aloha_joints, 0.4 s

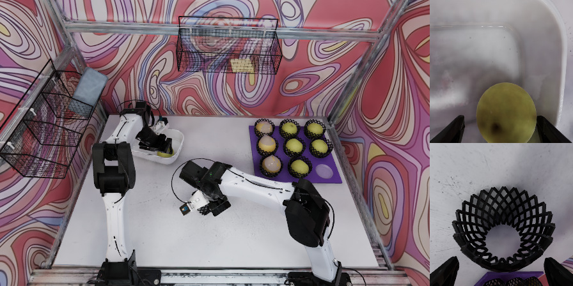R joints 59 120 98 -58 15 -66, 268 48 87, 32 -1 -95, 79 56 26, 95. L joints 1 134 116 -64 19 20, 486 262 60, 13 -32 -94, -34 -90 26, 80. Camera -121 54 886, 62 -2 -78, 1 -100 3
[0.024, 2.342, 2.016, -1.124, 0.326, 0.346, 0.84, 1.028, 2.092, 1.707, -1.019, 0.268, -1.156, 0.99]

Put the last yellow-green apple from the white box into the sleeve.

[0.006, 2.322, 1.924, -1.027, 0.316, 0.325, 0.84, 1.039, 2.147, 1.652, -0.870, 0.236, -1.168, 1.00]
